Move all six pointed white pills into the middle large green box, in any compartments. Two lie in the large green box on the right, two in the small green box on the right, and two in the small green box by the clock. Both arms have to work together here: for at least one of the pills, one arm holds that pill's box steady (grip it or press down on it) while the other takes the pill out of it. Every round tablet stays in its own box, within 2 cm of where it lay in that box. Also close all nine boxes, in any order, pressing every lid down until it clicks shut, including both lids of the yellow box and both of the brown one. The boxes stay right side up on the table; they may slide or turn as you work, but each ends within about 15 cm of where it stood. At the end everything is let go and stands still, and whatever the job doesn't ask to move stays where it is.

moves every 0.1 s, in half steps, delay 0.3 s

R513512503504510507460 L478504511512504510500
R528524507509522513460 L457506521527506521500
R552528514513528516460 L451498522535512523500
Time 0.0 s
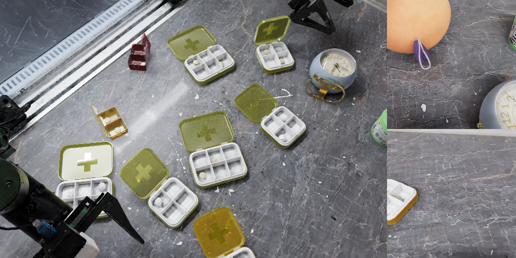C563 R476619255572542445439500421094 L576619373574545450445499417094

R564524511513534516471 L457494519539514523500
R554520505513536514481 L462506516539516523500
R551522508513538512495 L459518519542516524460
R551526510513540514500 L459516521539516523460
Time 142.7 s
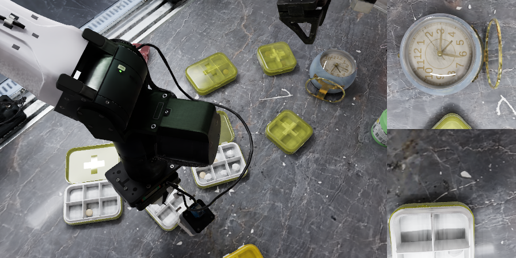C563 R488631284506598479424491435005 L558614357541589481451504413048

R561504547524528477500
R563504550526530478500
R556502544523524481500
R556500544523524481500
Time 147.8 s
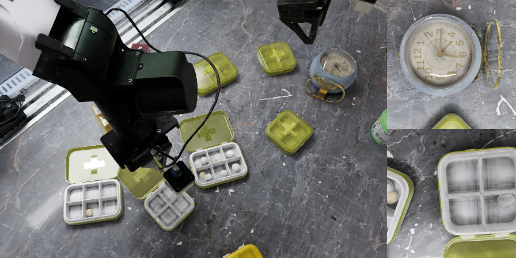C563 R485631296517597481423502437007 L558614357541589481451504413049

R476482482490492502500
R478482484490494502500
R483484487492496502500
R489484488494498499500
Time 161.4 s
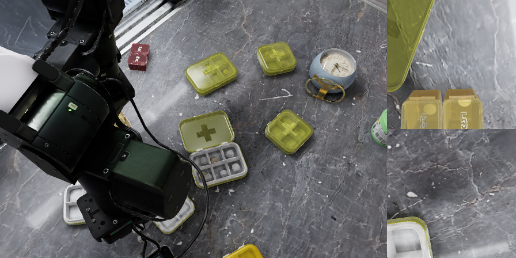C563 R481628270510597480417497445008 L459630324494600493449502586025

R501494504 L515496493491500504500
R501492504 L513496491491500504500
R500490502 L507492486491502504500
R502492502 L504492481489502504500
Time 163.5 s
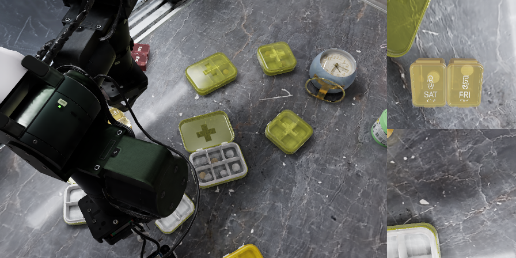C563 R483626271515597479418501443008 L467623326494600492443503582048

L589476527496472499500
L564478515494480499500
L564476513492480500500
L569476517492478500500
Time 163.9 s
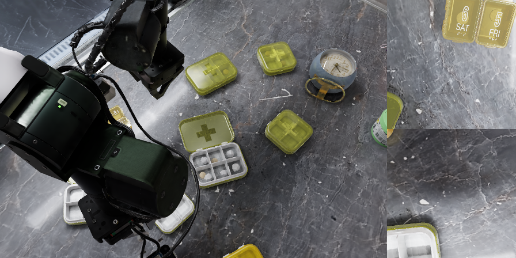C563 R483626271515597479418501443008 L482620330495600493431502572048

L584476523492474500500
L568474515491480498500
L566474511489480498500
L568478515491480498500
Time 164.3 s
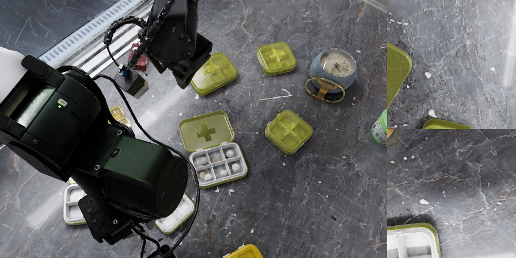C563 R483626271515597479418501443008 L493620335496600494423501564048

L581480524491476498500
L569480517491480498500
L568478515491482498500
L571478516491482498500
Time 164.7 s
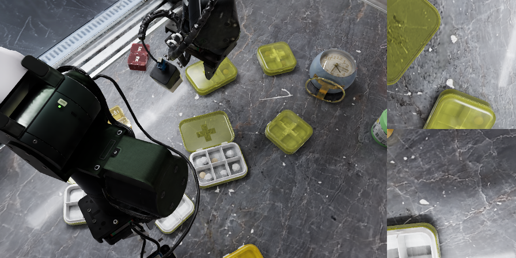C563 R483626271515597479418501443008 L504619338497600494416501554048

L582480524491480498500
L567480519491484498500
L565478517491486496500
L567480519491486496500
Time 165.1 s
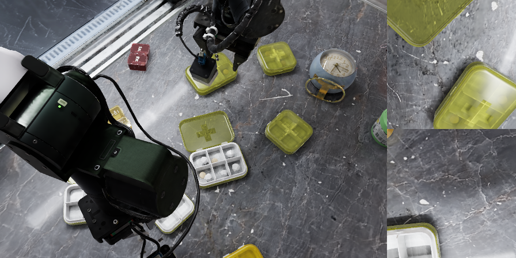C563 R483626271515597479418501443008 L516619342498600493410501543048

L579480525491482498500
L567480519491484498500
L565480519491484496500
L567478519491484496500
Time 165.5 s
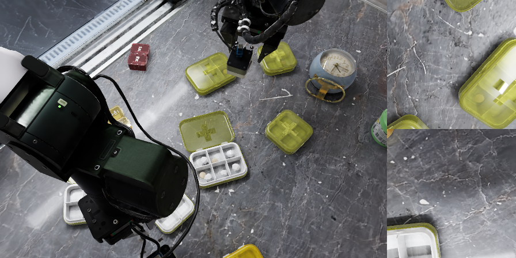C563 R483626271515597479418501443008 L527619346499600493406501533048

L578478521491482496500
L567478517491486496500
L559476510491488496500
L554476503491490496500
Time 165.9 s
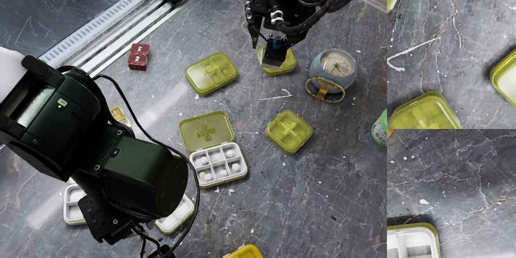C563 R483626271515597479418500443008 L538619351500600492402502522048

L555478501491490496500
L552482504493490497500
L542488504494494499500
L529488500496496499500
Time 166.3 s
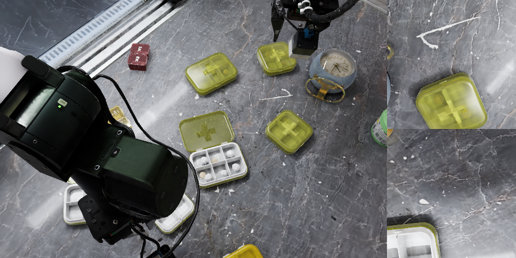C563 R483626271515597479418500443008 L546617353502599490401504514048

L524488499
L524486497494498499500
L527488501494496499500
L527488501496496499500
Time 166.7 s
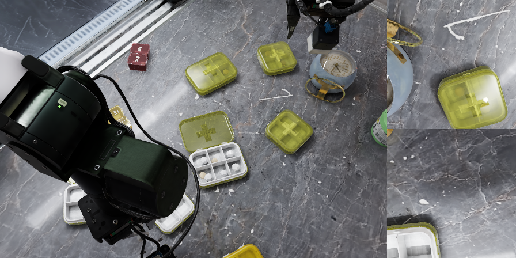C563 R483626271515597479418500443008 L551617354503599490401504510048

L526488499494496499500
L520486496
L516488497
L511486494
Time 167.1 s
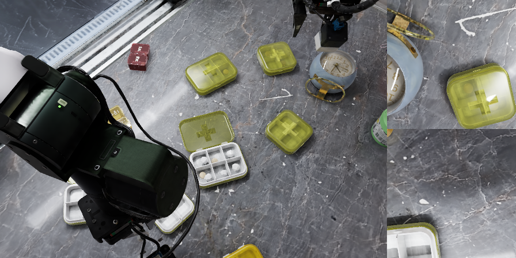C563 R483626271515597479418500443008 L554617356503599490400504507048

L509486492
L511486492
L509486492
L507490494
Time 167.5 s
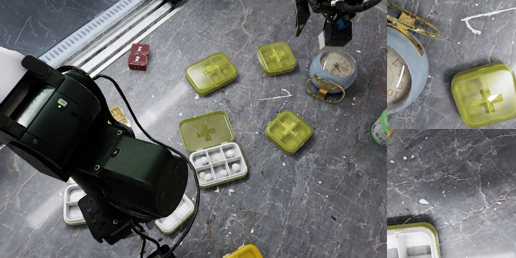C563 R483626271515597479418500443008 L555617356503599490400504506048

L504496497
hold
hold
hold
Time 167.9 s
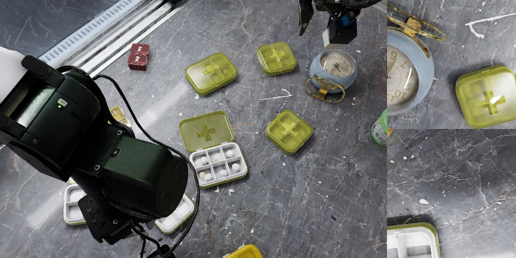C563 R483626271515597479418500443008 L556615355504599488400504507048

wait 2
R510504518500490500500
R519506533502484498500
R523508542501480496500
R521506530503484493500
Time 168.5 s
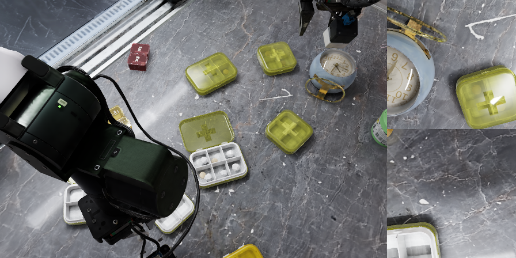C563 R483626271515597479418500443008 L556615355504599487400504507048

R519508523501488494500
R519508514501492494500
R518508517501492494500
R517510515501492494500
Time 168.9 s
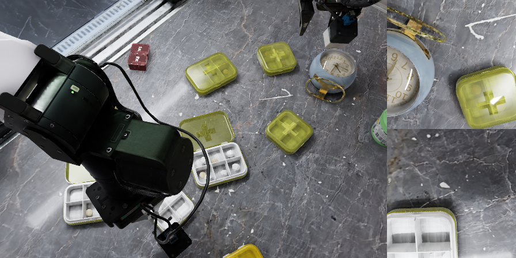C563 R484629277516597482423501436008 L556615355503599487400504507048

R515512513501494496500
R515512513501494496500
R515512513501494496500
R513510512501496496500
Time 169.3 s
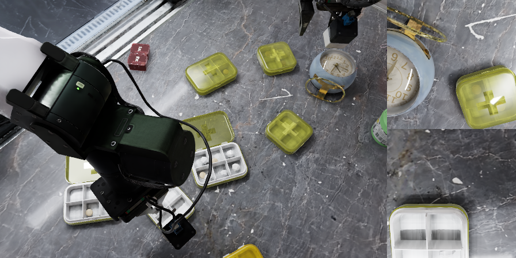C563 R485630280517597482425501434008 L556615355503599487400504507048

R511504506
R511502502
R510500500
R510500500
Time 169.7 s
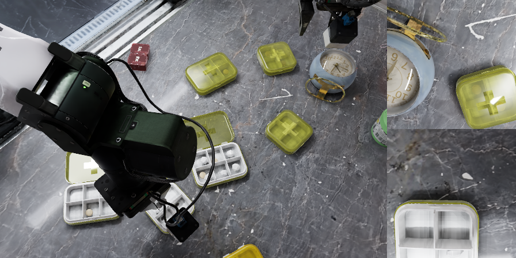C563 R486632282517597483426501433008 L556615355503599487400504507048

R510500500
R508500500
R506500501
hold
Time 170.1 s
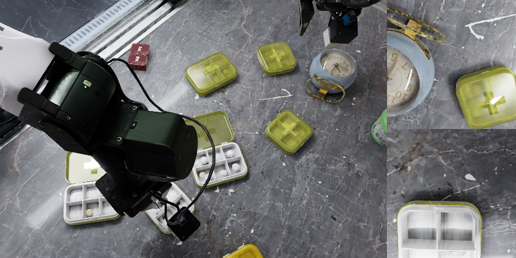C563 R487632282518597483426502432008 L556615355503599487400504507048

hold
hold
hold
R496518501501500506500
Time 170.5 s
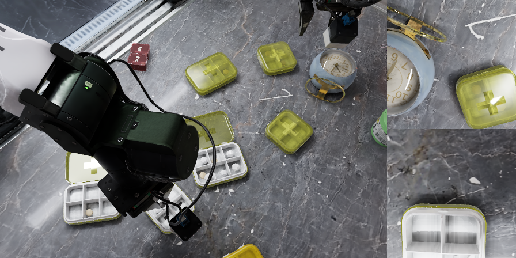C563 R488632282519597483426503432008 L556615355503599487400504507048

R492536502502500512500
R489548504505500515500
R487548505505500515500
R491534504502500512500
R492526502502500508500
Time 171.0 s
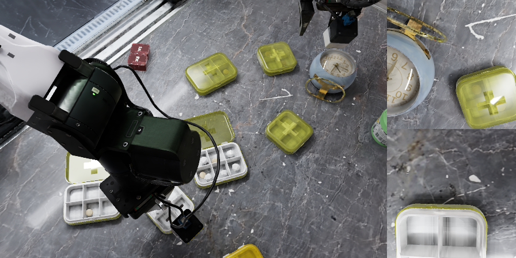C563 R486637282514598485426500432008 L556615355503599487400504507048

R496512501
R498502498
hold
hold
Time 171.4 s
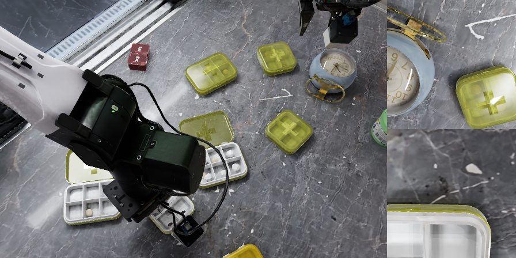C563 R485642283510599487426498432008 L556615355503599487400504507048

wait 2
R505500497500500498509
R513498495497500495509
R513498495497500495505
R511496496499500494500
R505504497500500498500
R500510498500500502500
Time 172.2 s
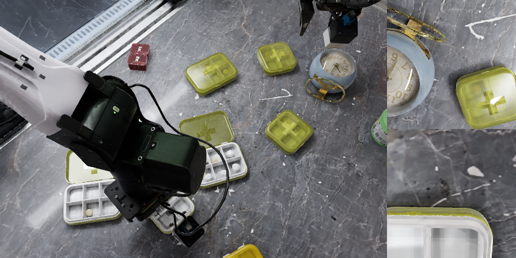C563 R486642282511598486426499432016 L556615355503599487400504507048

R496524499501500506500
R492530500502500508500
R492528500502500508500
R494526499502500508500
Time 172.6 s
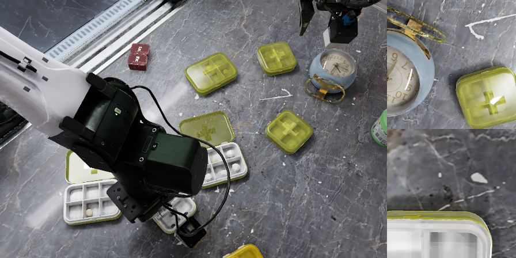C563 R486643282511598486426498432016 L556615355503599487400504507048

R494526499501500506500
R494526499501500506500
R494524499501500506491
R494524499501500506491
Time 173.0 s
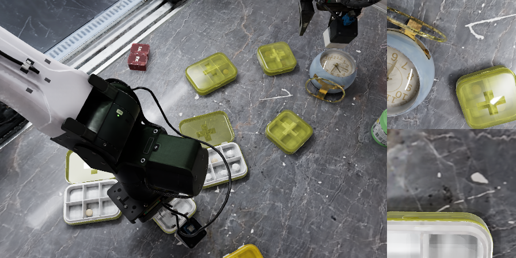C563 R486643282510599486426498432016 L556615355503599487400504507048

R492522502501500506495
R492522502501500506495
R492522500501500506495
R500502498500500498490
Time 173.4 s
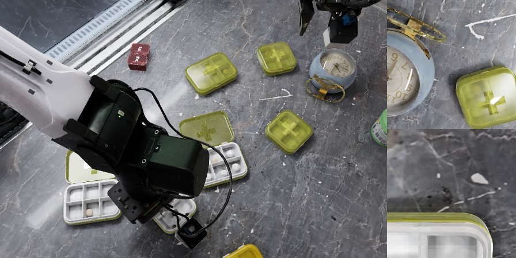C563 R486643282510599486426498432012 L556615355503599487400504507048

R505482497496500493490
R502462498496500491490
R496442501496500489490
R502422500494500483490
R505412497494500479490
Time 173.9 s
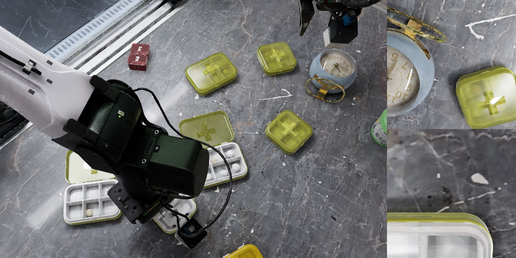C563 R486643282510599486426498432012 L556615355503599487400504507048

R516436517502508487490
R524464538510518498490
R542480557517528505490
R556486564522538506490
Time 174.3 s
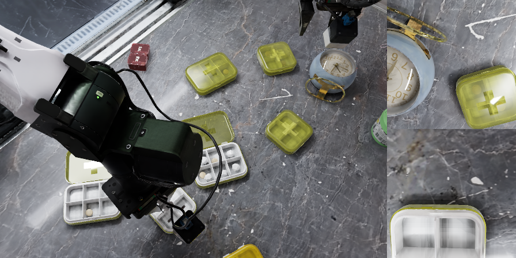C563 R488633282519597484426503432012 L556615355503599487400504507048

R536492546517534505490
R530492545518538507490
R532490548518540509490
R533488540515534505490
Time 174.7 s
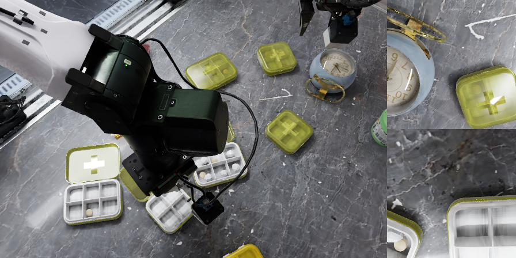C563 R497632291516598489419507441012 L556615355503599487400504507048

R535490542515530505490
R526492536513530505490
R533490530511530504490
R529490531511526502490
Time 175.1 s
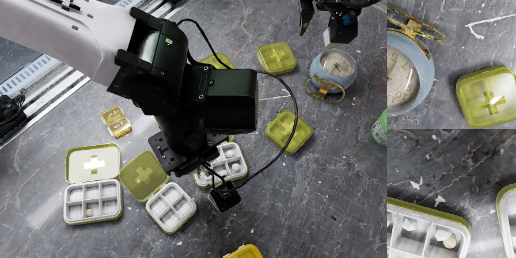C563 R503631298513599494412508454012 L556615355503599487400504507048

R520496527509520502490
R514498518507516503490
R509502514505514503490
R511502512503510504490
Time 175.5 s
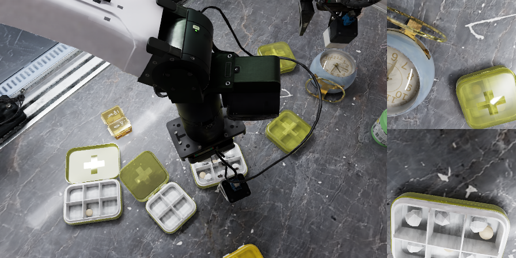C563 R509631302512599497407510464012 L556615355503599487400504507048

R511500512502510502490
R513498512502508502490
R513498512502508500490
R510496508502506500490
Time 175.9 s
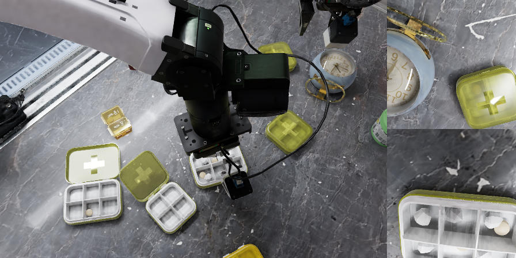C563 R511633304511599498405510469012 L556615355504599487400504507048

R505496505
R503494504
R502492502
R502492502
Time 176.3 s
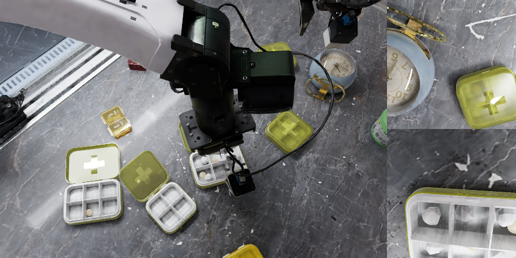C563 R512634305511599498405510471012 L556615355504599487400504507048

R502492502
R502492502
hold
hold
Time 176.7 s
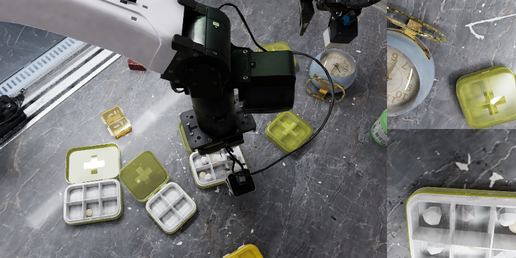C563 R513633305511599498405511472012 L556615355504599487400504507048

hold
hold
hold
hold
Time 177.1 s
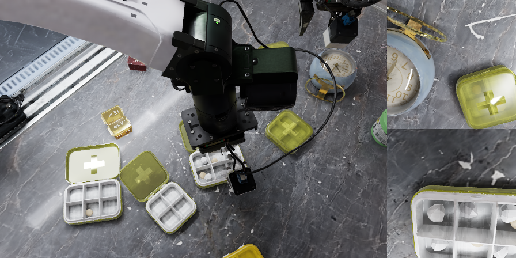C563 R513633306511599499404510472012 L556615355504599487400504507049

hold
R496518501501500504490
R492534502500500510490
R488548500501500514490
R488552500501500514490
R488540500500500510490
R492526500502500508490
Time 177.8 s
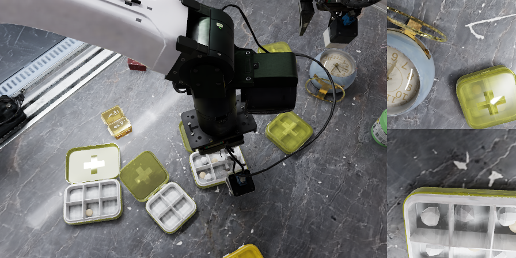C563 R512637306507600499404506472012 L556615355504599487400504507049

R492520500
R494516499501500504490
R492516500501500504514
R494518499501500504506
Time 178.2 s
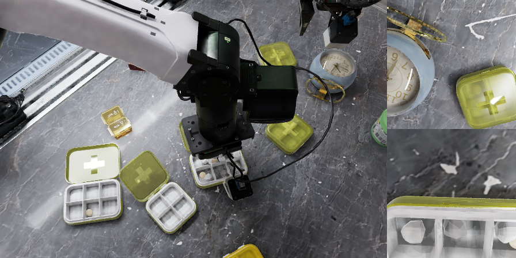C563 R511640306504600499404503472012 L556615355504599487400504507049

R492518500
R494518499
R494516499
R492518500
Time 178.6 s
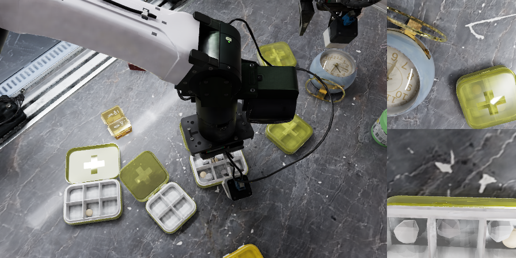C563 R511640306503600499404503472018 L556615355504599487400504507049

R492516500
R494508499500500502500
R496500499500500500500
R500482498499500496500 L487502476489498494477
R502466498498500490500 L473504450475494489477
R506452499500500488500 L454508436465490489487
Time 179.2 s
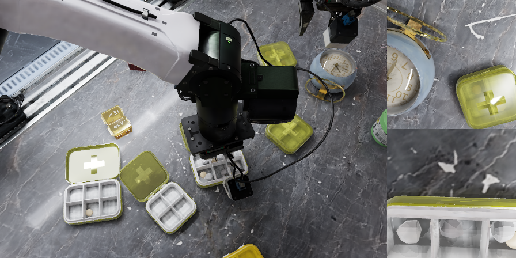C563 R511640306503600499404503472018 L556615355504599487400504507049

R508438498499500484500 L441498422456488486500
R512428498498500482500 L444488418452486487500
R499412494492504479500 L444488416449484488500
R485398489483506479500 L442490416449482490500
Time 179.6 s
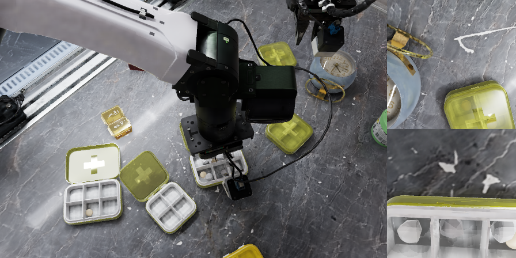C563 R511640306504600499404504472018 L549619351507598481400508504026

R476394484477508478500 L441490420449482492500
R460406482473510477508 L442486418447480492500
R439426480471512477508 L447482419445478493500
R428442478469514478500 L447482421445478493500
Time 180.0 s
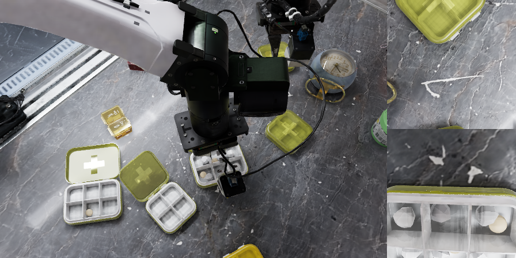C563 R507634306507600496404506473018 L538621342512593465401512498026

R432444477468516476500 L449478421446478495500
R443444479468516474500 L451474422446478495500
R441446480470516473500 L453472422446478495500
R459450480475512477500 L468470435454482495500
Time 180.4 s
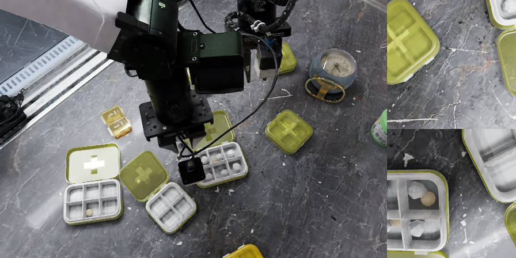C563 R492631305508598484403504476025 L526624334515585450401512490026

R457452478475512477500 L467472437454482497500
R450454478475514477500 L461480441455482499500
R432458479473514479500 L451492443455482501500
R449454480476512481500 L457490450460486502500
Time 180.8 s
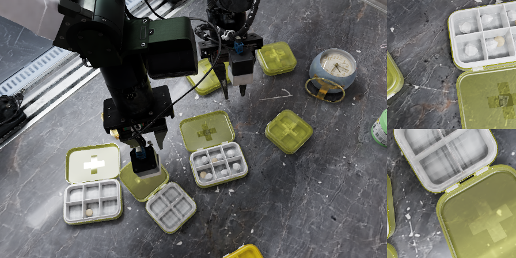C563 R481629303512596473402506480025 L517622326520575437402511483026

R451456479475512479500 L457488450460486502500
R443460479473512479500 L453490450460486502500
R425464481471514479500 L443498450460486504500
R445462481476512481500 L454496463466488505500
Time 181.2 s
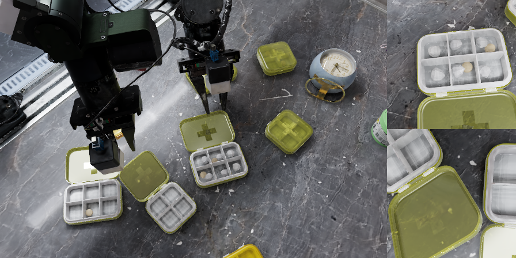C563 R470628302514592464402508483025 L509626320522567429403508478026

R445472481478514480500 L462496465470488504500
R445484483480514480500 L469494468472490504500
R440490486482512481500 L469502470476490503500
R454484487483512479500 L470498472478494504500
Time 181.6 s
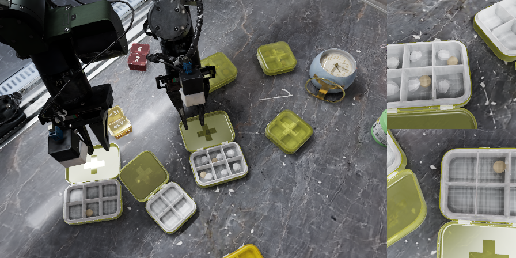C563 R459627301517588455402512485025 L499630315523560423403505476026

R475488487488510482500 L480482473478494504500
R487494486489508486500 L493468475478494502500
R495498487492506489500 L498462478480494502500
R502498489493504487500 L498468480482496502500
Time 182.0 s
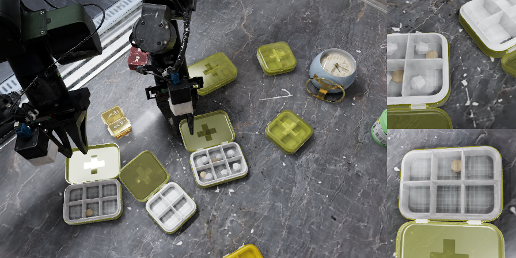C563 R450630301519584450402514487025 L495635314524559422404504474026

R506496491494502489500 L496470482484496501500
R507496493494502489500 L495472485486496503500
R507494493494502489500 L495476487488498502500
R507494493494502489500 L498484490492498502500
